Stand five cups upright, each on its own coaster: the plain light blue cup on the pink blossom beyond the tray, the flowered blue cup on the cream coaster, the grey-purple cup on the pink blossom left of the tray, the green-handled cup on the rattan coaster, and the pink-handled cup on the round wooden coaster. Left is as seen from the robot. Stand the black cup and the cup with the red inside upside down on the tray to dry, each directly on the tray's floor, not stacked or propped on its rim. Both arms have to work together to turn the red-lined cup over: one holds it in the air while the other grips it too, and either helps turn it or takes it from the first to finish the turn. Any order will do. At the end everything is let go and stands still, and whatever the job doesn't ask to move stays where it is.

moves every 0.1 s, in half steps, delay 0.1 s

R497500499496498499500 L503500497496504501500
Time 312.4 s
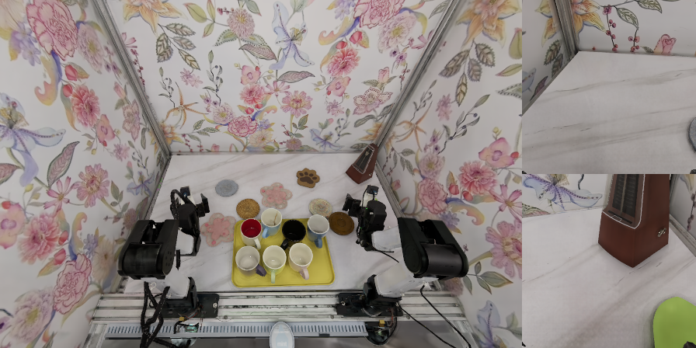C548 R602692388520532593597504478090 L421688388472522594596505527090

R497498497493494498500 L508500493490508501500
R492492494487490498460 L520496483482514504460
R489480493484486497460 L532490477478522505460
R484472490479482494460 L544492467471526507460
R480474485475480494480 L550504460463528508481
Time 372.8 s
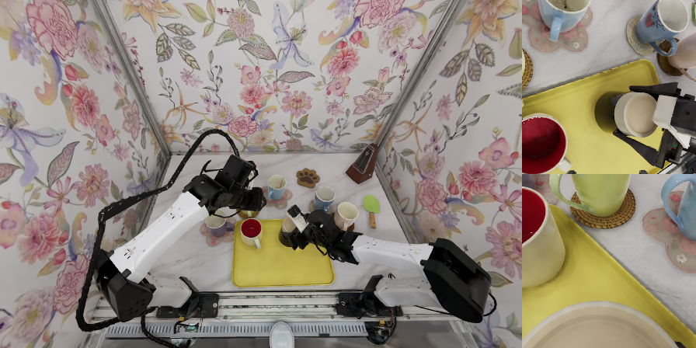C548 R524693353442560555568499573077 L496652356551578537586459470032

R503506497
R503506497
R503506497
R503504497
R502502499
R502500499
hold
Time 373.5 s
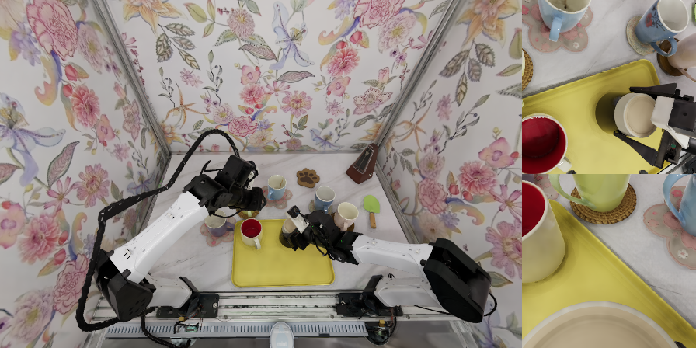C548 R524694353442561554568499573077 L496652356551578537586459470032

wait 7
R498504501
R498510501
R498516501
R498520501
R495520504
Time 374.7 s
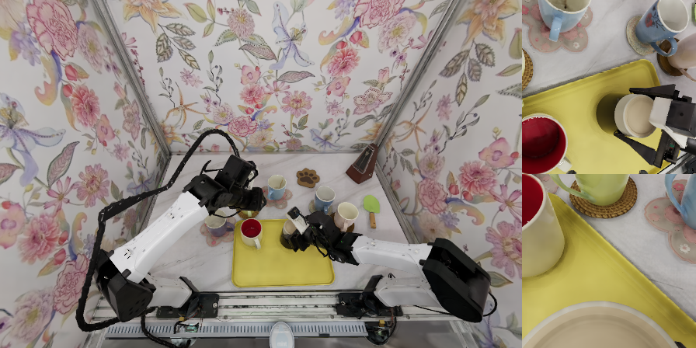C548 R525696352443562554568499573077 L496652356551578537586459470032

R493516504501498504490
R492514507504498505490
R492512507504498505490
R491508505504498505490
R490504503
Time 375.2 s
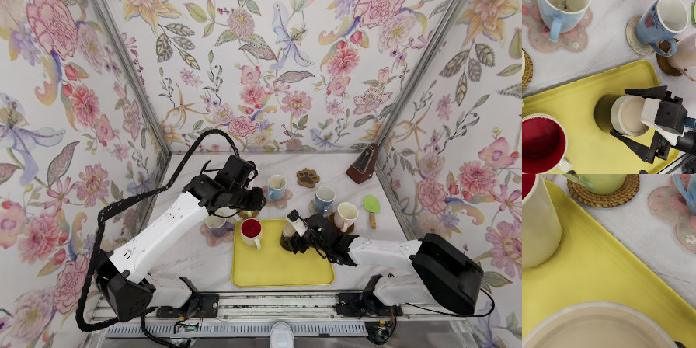C548 R525700352443563553568499574077 L496651356551578537586459470032

R494504502
R496504501
R496504501501500502514
R496504499501498502513
R496504499501500502512
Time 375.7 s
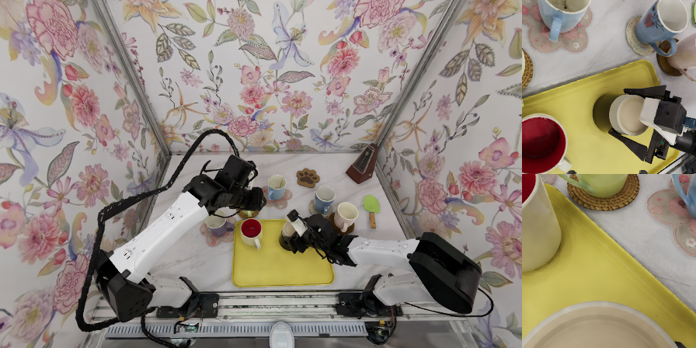C548 R524699353442561555568499574082 L496651356551578537586459470032

R503514497
R508524491492500494500
R510524491492500494500
R514506485494500494500
R517490482494498496500
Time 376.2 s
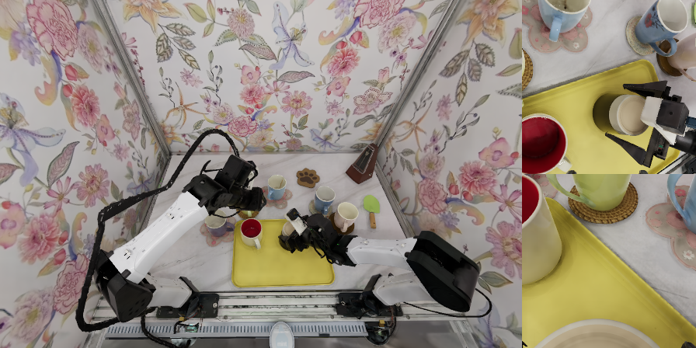C548 R523698354441559556568498574088 L496651356551578537586459470032

R525460475494500496500
R530436471
R525448475
R527452487492506507500
R532460494485510518500
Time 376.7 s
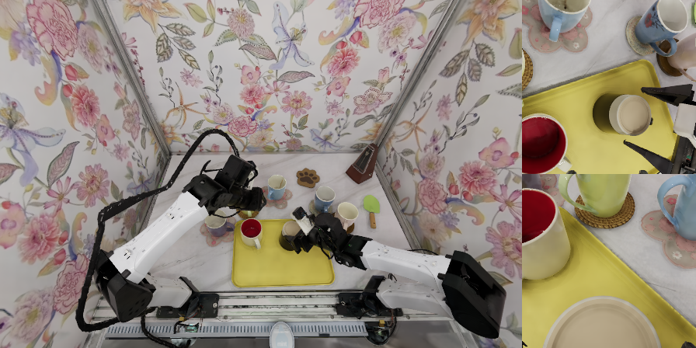C548 R527689350440558556568499574088 L496651356551578537586459470032

R542448505481516532500
R542436513480520540500
R540438519479520545500
R536440520477518545500
R532438527476516548500
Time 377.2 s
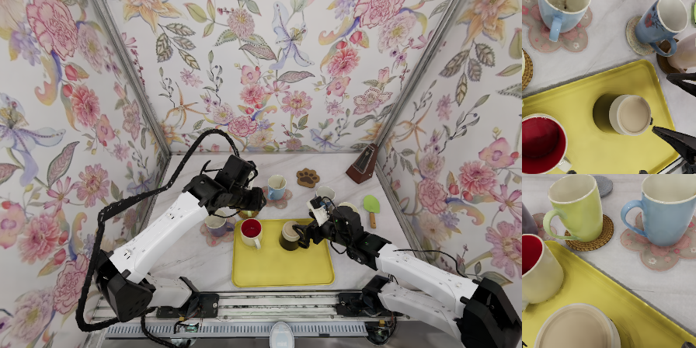C548 R536679354437549560575519563088 L496651356551578537586459470032

R530430532479516551500
R527422537481514552500
R524412542486514555500
R523408549489516556500
R522406554491516556500
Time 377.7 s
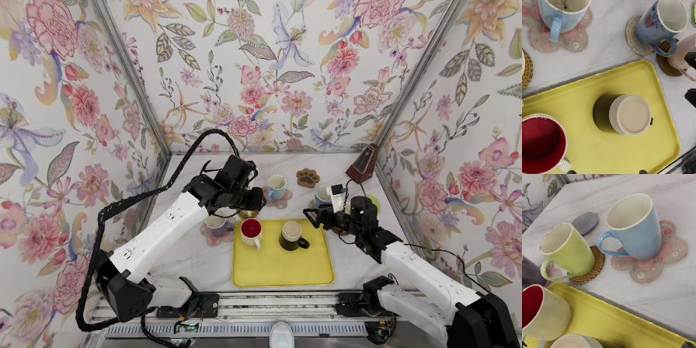C548 R545671362435540565575548546088 L496651356551578537586459470032

R523406558491516556500
R526404561493516555500
R528404560493518555500 L501512497499502504500
R528404560495518554500 L501524496499502509500
R529404562495520554500 L498548488499504517500
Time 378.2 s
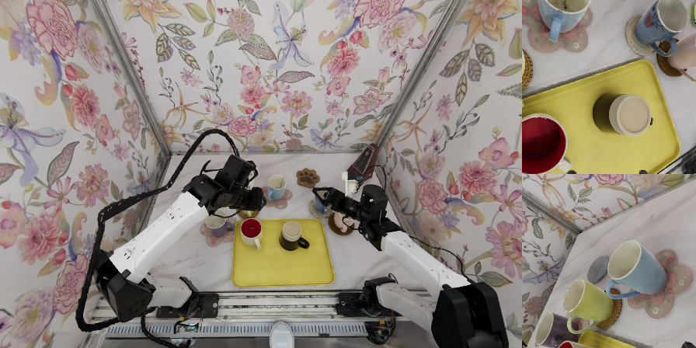C548 R551661374435527572561574528088 L496651356551578537586459470032

R531406563495520554500 L494574481498506526500
R534406565495520554500 L489598474497508535500
R537406562495522554500 L485606473496508539500
R525422544499516540500 L487578485499506530500
R526422542500516538500 L488580489499504530500
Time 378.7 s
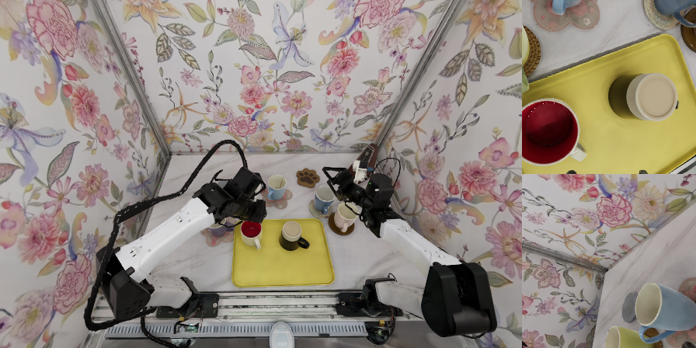C548 R557651386440514579539591513088 L496662351541585534589471465032

R531424544498518539500 L489586491498504532500
R531432543500518532500 L491582490497504530500
R532434540500518532500 L489584493495504531500
R528440535501518527500 L487576498497502528500
R530440534501518527500 L489574497498504526500
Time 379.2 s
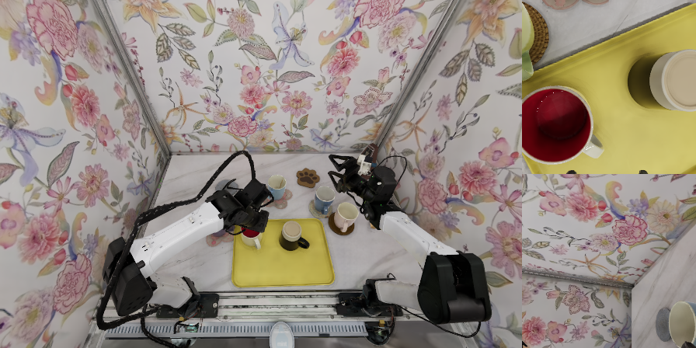C548 R560644392444508583520598505088 L496672349530590532591483462032

R529442530501518523500 L487572494495504525500
R525450524504514518500 L486558496496502520500
R524452522505514515500 L487550498498502520500
R523456520504512513500 L487548500497502518500
R523456520504512511500 L489550497496502520500
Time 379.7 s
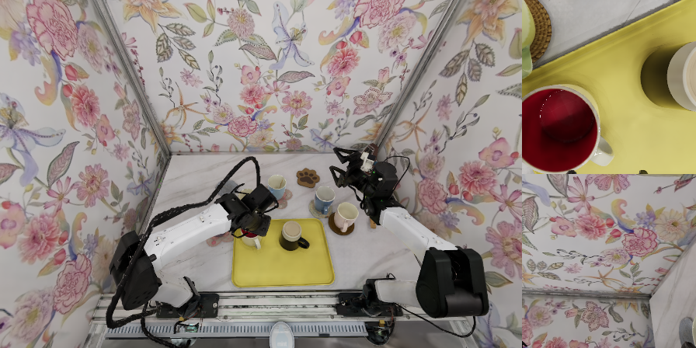C548 R563641396449505586508600499088 L496679349524592532591490460032

R523452520506512511500 L486552496496502520500
R521454520506512511500 L486552496496502520500
R521458520504512511500 L486550496495502518500
R520462517504510507500 L484546497495500516500
R518464511506508504500 L484542495495500516500
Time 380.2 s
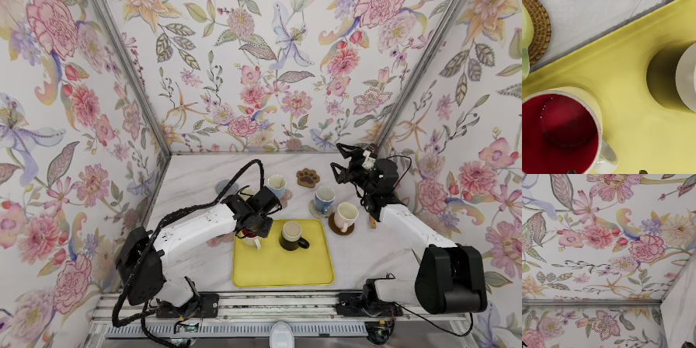C548 R565638398452503587502600497088 L496682350520593532591494459032

R515466508507508502500 L483536493496500514500
R513470508507506502500 L482534491496500514500
R513470506506506500500 L482534491496500512500
R513470506506506500500 L482534491494500513500
R510474505506506500500 L485528492496500512500
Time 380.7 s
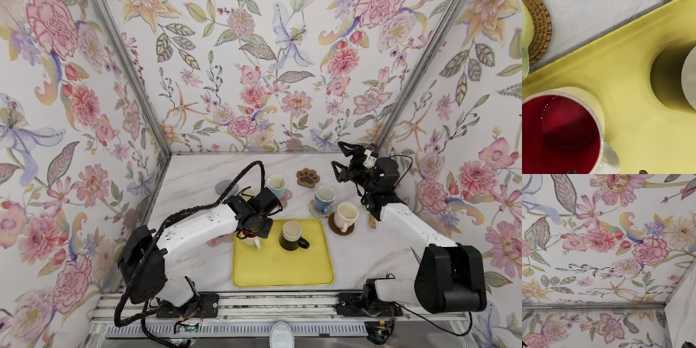C548 R565636399453502588500600498088 L496684350518593532591496458032

R508486504 L490518495496500508500
R504496501 L492508496
L494502496
L495502497
L495502497
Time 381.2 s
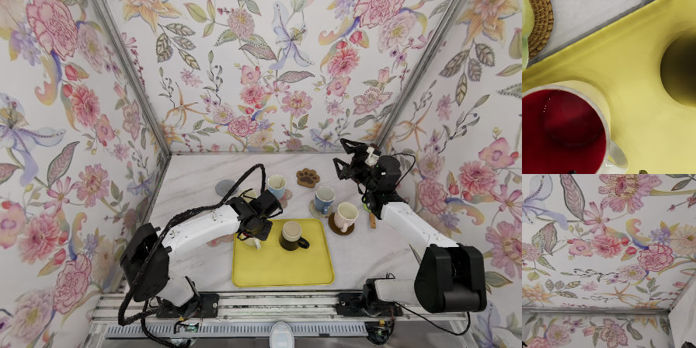C548 R567634400455500589500600500088 L495687349515594530591499458032

L497502497
L497500497
hold
hold
hold
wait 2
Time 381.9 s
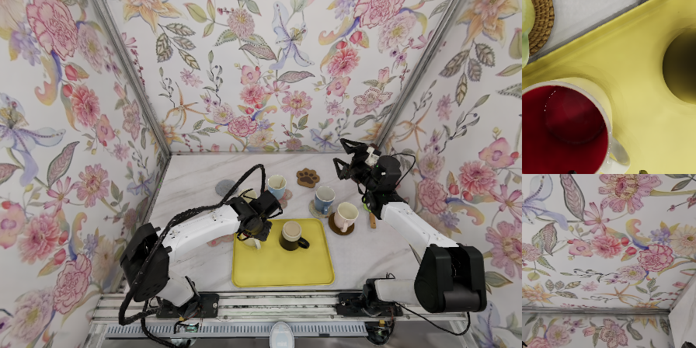C548 R567634400455500589500600500088 L494687349514594530591499458032

L503522510
L504546518501498502500
L511570526
L518580536
L521562537504500494500
L521542537508500491500
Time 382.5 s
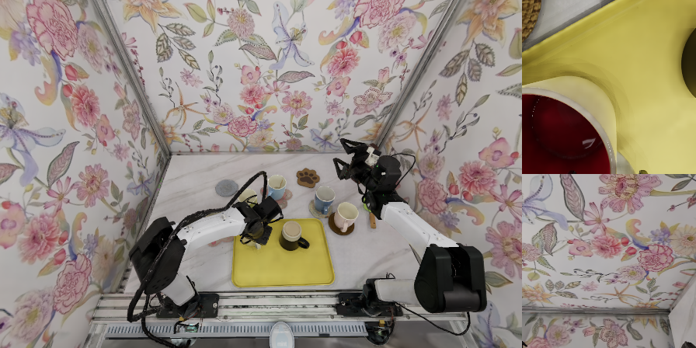C548 R567634400455500589500600500088 L494699349510596527591502458032

L521516531510500491500
L518506523508500491500
L514502518506500494500
L509502514503500495500
L506504511
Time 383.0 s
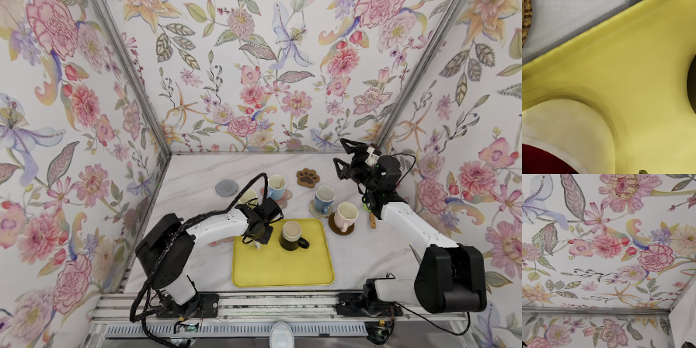C548 R567634400455500589500600500088 L496702352513595529591501458032

L506504511
L504504507501498497486
L506502504501500497486
L503500503501500497492
hold
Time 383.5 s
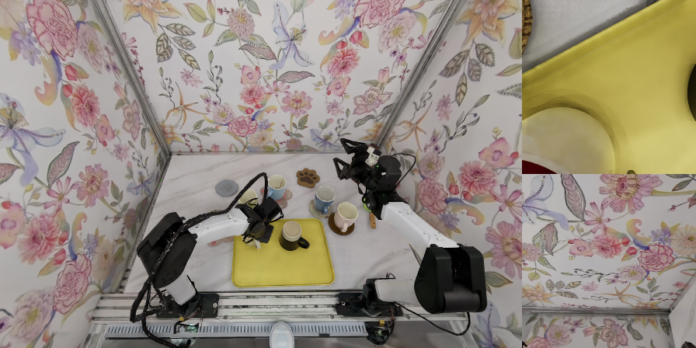C548 R567634400455500589500600500088 L496702354513594530591501458019

hold
hold
L499500498498500501482
L499500498500500500482
L499500498498500501493
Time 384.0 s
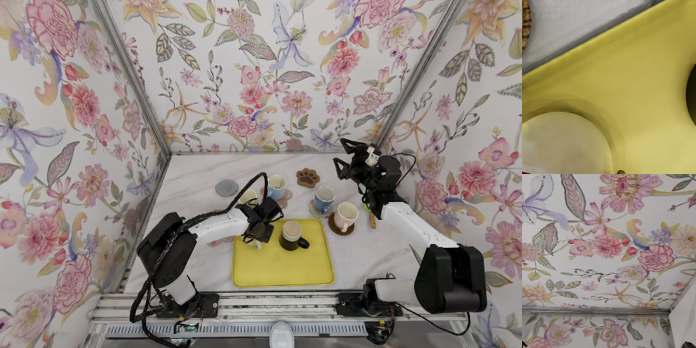C548 R567634400455500589500600500088 L497703354514594530591500458008

L499498498500500500493
L499498498500500500493
L501490497501500497493
L501480496502498493493
L504462492506498485493
L507444489509496476493
L512418492515494463493
L520398498521492455493
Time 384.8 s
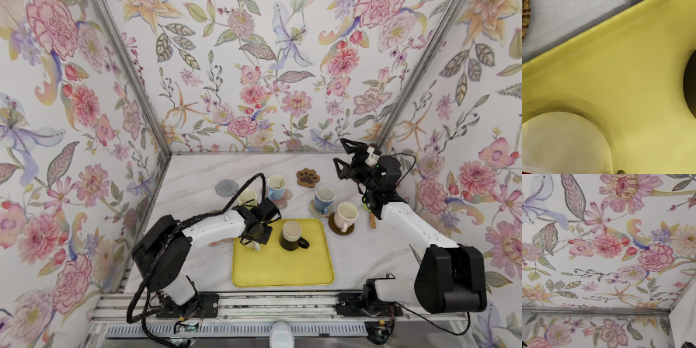C548 R567634400455500589500600500088 L495701351517594530591497458008

L525388505525490448493
L527384510527488443493
R487500494500496500500 L526384517526488439493
R477500489500492500500 L526382521528488438493
R454502475500486500500 L528378529529490436493
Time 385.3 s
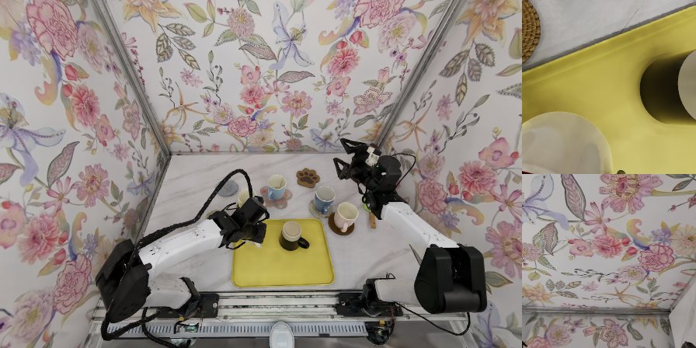C548 R567634400455500589500600500088 L495687349538584540590477463008

R436504464499480498500 L530374532531492435493
R415510454497474499500 L528368539533492432493
R410522452493472498500 L529364543534492432493
R434534465491480499500 L530380539532496443493
R434538467489480497500 L530372539534496443493
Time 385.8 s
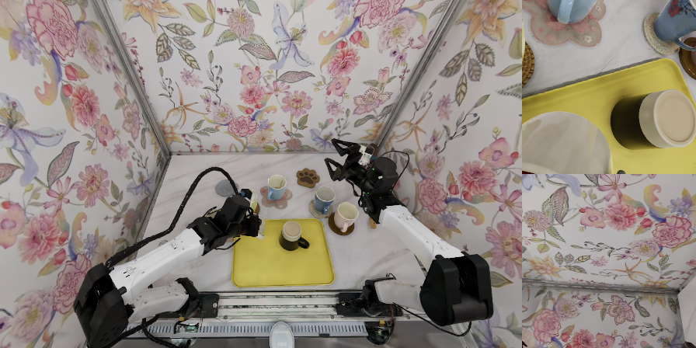C548 R555629393444495583500600505088 L495675352554567551584457467008

R431540464489478497500 L526364542535498440493
R441536467489482497500 L523372539535498446493
R436534464491480497500 L522358541538498441493
R431536462491480497500 L523348543541498438493
R441538467488482496500 L520358536538498443493
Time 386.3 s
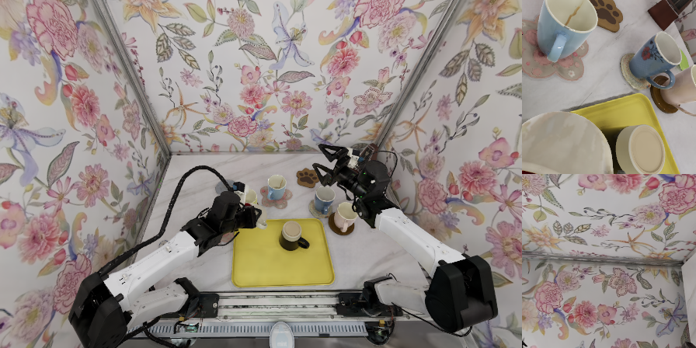C548 R543629386434495575499600505088 L495667358563552558576443469008

R436538464490482495500 L517344539542498442493
R433534463490480495500 L515334539545498437493
R448534471490484495500 L514346531543500446493
R465534482490490495500 L513362521540502455493
R460534480490490495500 L513358521541502451493
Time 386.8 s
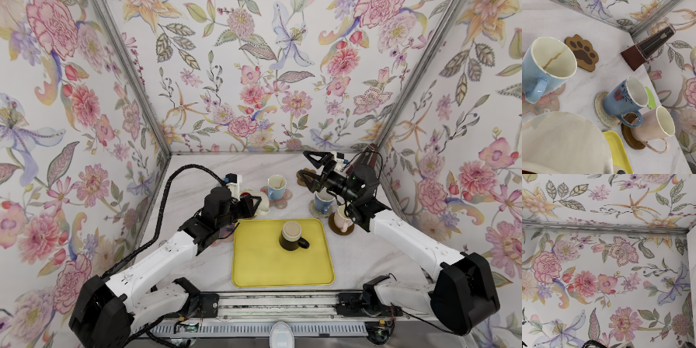C548 R531630379424496565499600505088 L495658365568534565565431468008

R439532469492484494500 L509348529543500444493
R442532471492484494500 L507352527542498448493
R443532474492484494500 L506346523544500448493
R450532483492488494500 L505346515545500450493
R451532485492488494500 L502348512545500450493
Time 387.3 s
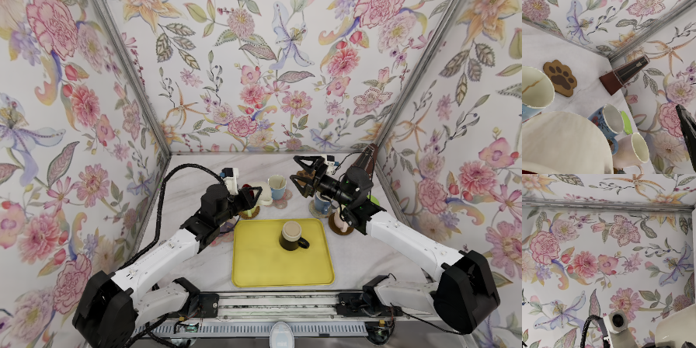C548 R522630373419497558499600504088 L496650370569519570554423466008

R453526484492488496500 L501354508544500454493
R468520494494494496500 L499368503540500462493
R472514497497494497500 L497372499539500464493
R473512496497496497500 L497376497537500467493
R472512497497496497500 L496376495537500467493
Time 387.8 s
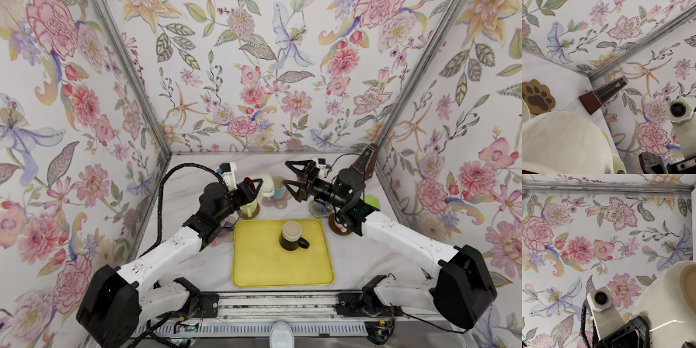C548 R516632370415498552500600502088 L497643373570506571545419463008

R471514495497494497500 L494376496537500467493
R474514498497496497500 L494376496537498467493
R474514498497496497500 L492374494539498466493
R476512497 L492378494538498469493
R481510500 L492382490537498471493
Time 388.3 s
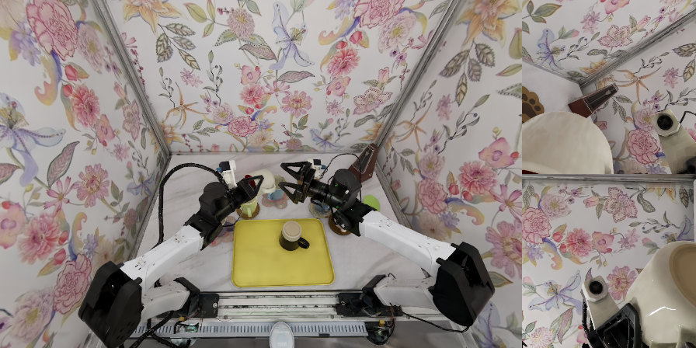C548 R513632368413499549500600502088 L497641374569501572540417462008

R487512504 L492386488536500476493
R490512508 L492390488536500476493
R490512508 L492392488534500476493
R491510505 L492392488535500478493
R494506502 L492398488533500479493
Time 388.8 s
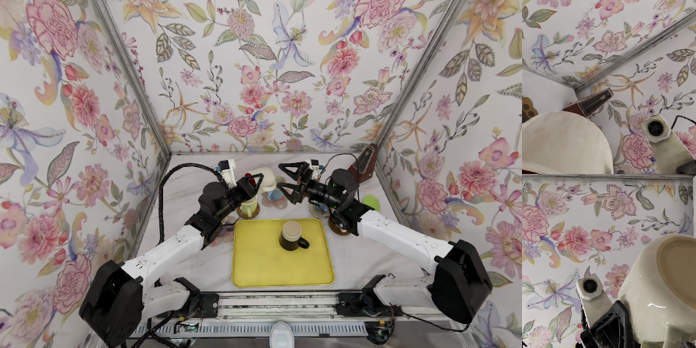C548 R511633368413500549500600501088 L497639375569497572538416461008

L492404488532500481493
L494412487528500482493
L494424489525500486493
L494442489519500487493
L496464493512500492493
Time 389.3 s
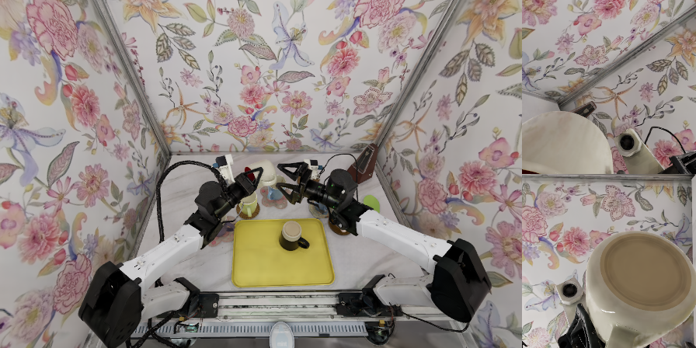C548 R511633368413500549501600501088 L497629374568485571532418452008

L499486496
hold
L501508502
L501508502
L501508502
L501508502
L501508502
L501508502
L501508502
L501508502
L501508502
R498504494497498503500 L501508502
R496504489496498508500 L501508502
R496504489496500508500 L511508494499502503493
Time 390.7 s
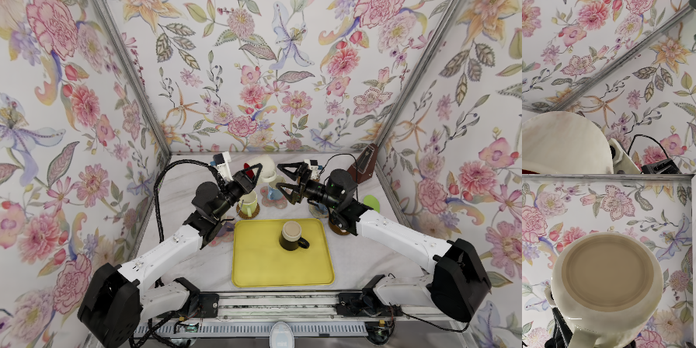C548 R510633368413500549501600501088 L497625373568480571530420448008

R498506492497500505500 L519508487499506503493
R503508497 L536506476499512503493
R506510498 L546506466499516503493
R506510498 L539506470499514503493
R506510498 L535504472499514503493
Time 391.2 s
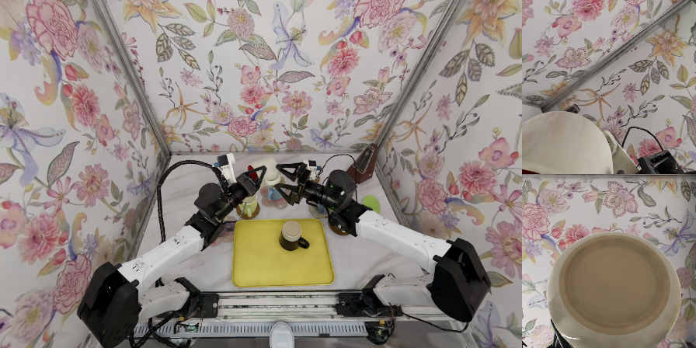C548 R509633367412499548499600501088 L501625370571480567527420447008

R506508498 L530504475500512500493
R504500499 L531502473500512500493
R504494499 L529502474500512500493
R502494499 L525502479500510500493
R502496499 L520502483500508500493
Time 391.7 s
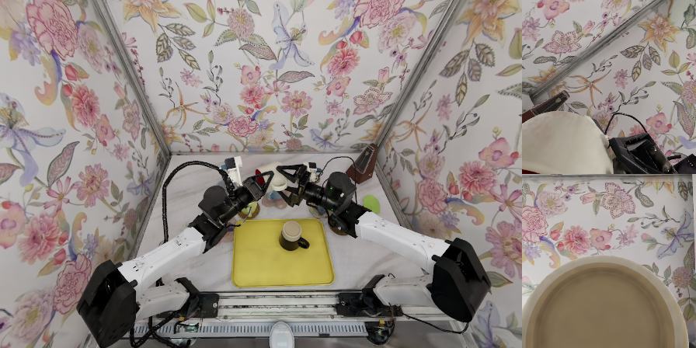C548 R510635367413499549499600499088 L506626366576481563524419446008

R502496499 L520502483500508500493
L519502481500508500493
L518502484500508500493
L517502486500506500493
L515502487500506500493
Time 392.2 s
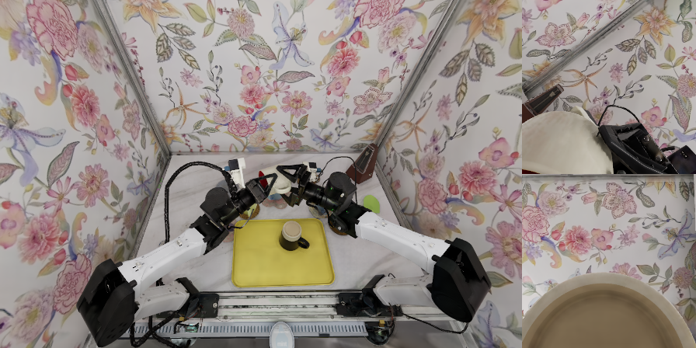C548 R510634367413499549498600499088 L508626363577481560522419445008

L513502489
L510502491
L508502493
L508502493
R500498500500500500460 L508502493
R500498500500500500460 L508502493
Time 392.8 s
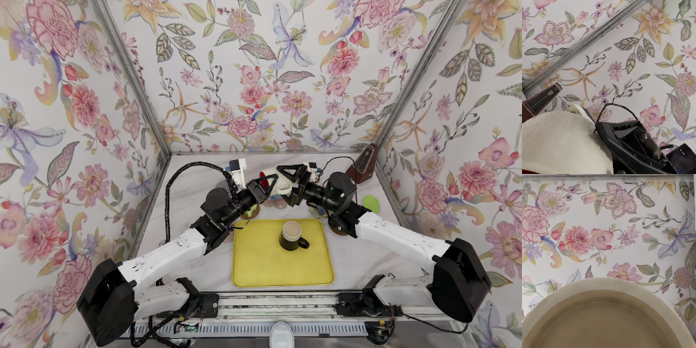C548 R510634367413499549498600499086 L509626363578481560522419445008

R500496500501500502460 L507504496
R500498500501500502460 L507504496
R500498500501500502460 L507504496
L505504496
L505504496
L505502496
L505504496
L505504496
L503502497
L503504497
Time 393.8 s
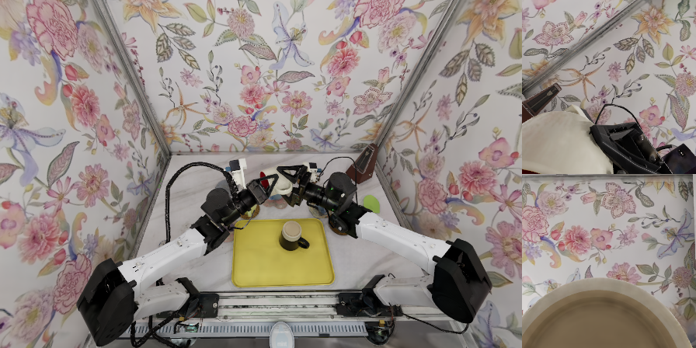C548 R510635367413499549498600499084 L509626363578480560522419445008

L503504497
L503502497
L503502497
L503502497
L504502499
L504502499
L504502499
L503502497
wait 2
L501502497501502502534
L501502497501502502534
L501506502499500503524
R499494498 L494516513496496506500
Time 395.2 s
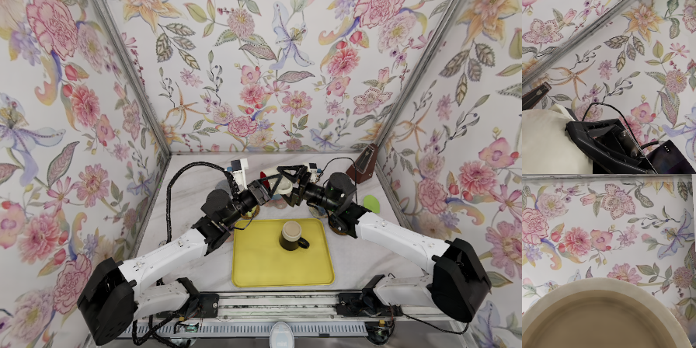C548 R510635367413499549498600498084 L510624361579477557518420443040

R499494498 L494518513496496506500
R499494498 L494516513496496506500
R507494502 L488516508496496506500
R516496505 L482516504496496506500
R533496512 L468516498496496506500
R545498515 L453512492495494504500
R555506507512492492490 L434516503495486504500
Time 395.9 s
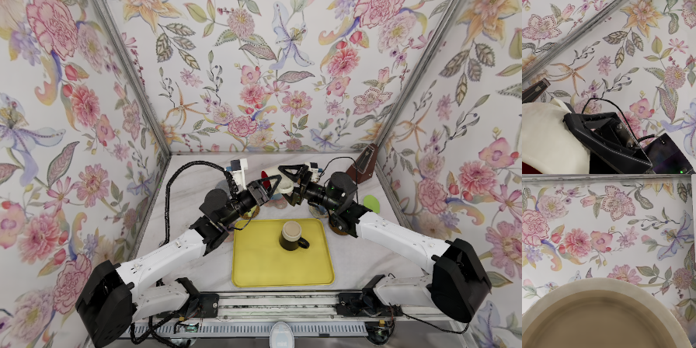C548 R512635369413499550498600498084 L509623360581478555518420442040

R555518495518486484490 L426520512495478504500
R546530474527480474490 L416524534493470504540
R534532457532474470490 L413534550491466505540
R520530453527474474490 L430540548489470506531
R513540449527474472490 L433542553489470506511
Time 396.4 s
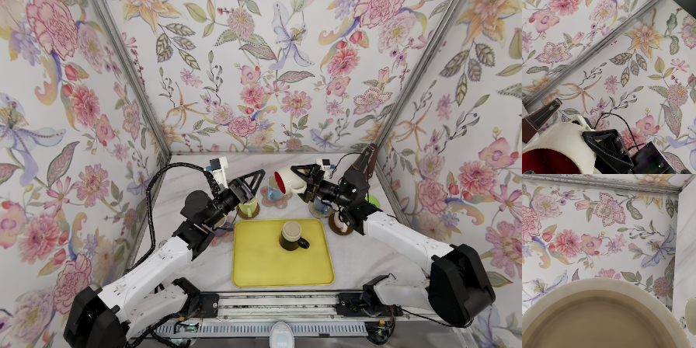C548 R523639371412502548507599509084 L495620362573476563524422443081

R510552446527476468490 L433538558489470504506
R507550451522478472490 L436532555490470503500
R502554449524478471490 L434532562490470503500
R499556446525478468490 L433530566492468502500
R498552450522482472490 L438526560492472502500
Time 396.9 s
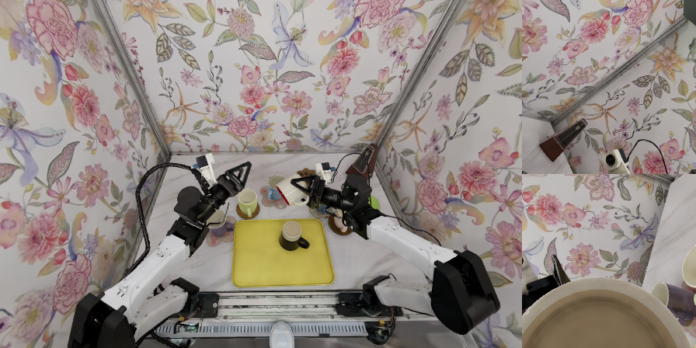C548 R524646365409509540521594527084 L484623371564478574533421449089

R490558442524480469490 L439514552497472499500
R481564435527476468490 L437500544501472497500
R467574425530474463490 L450492533503476497500
R463580426531476460490 L463490523503482497500
R476558447522484470490 L475486513506486498500
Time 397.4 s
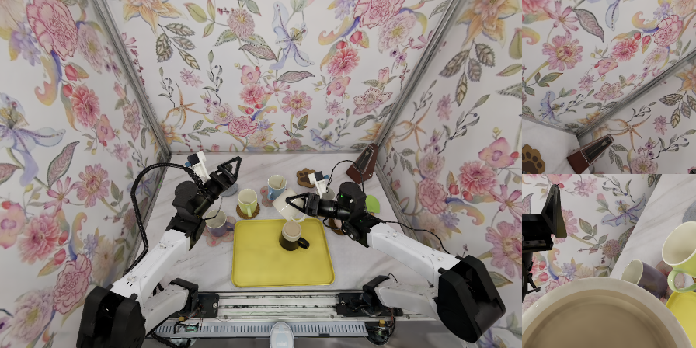C548 R520656356407518532532582547084 L476627379555483581539419456089

R476556453524486469490 L476484510506488498500
R472556452525486468490 L476484510506488498500
R476548459521488474490 L476484510506486498500
R469558451520486470490 L482486508506488498500
R467564456523488467490 L487492506504492499500
